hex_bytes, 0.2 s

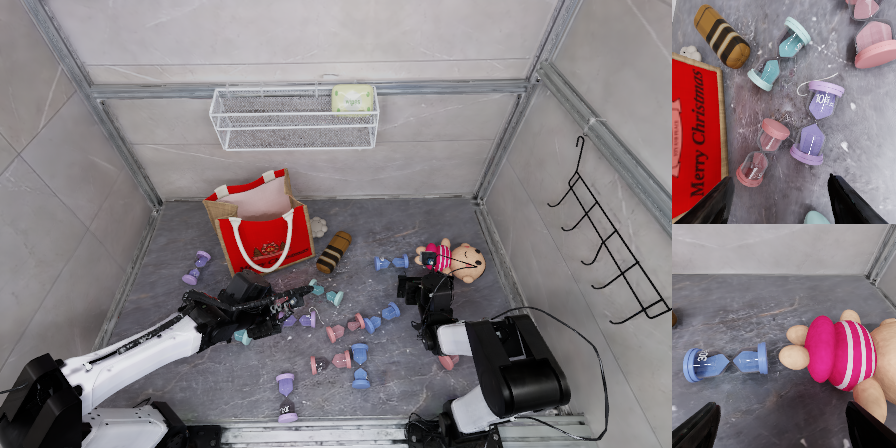R 227 812 488, 5 43 90, 100 -4 -4, 90. L -154 780 377, 33 80 50, 27 43 -86, 66. Camera 897, 0 77 64, 100 1 0

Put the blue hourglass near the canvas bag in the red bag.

8008008008008008000008F48808147507DD9A744C
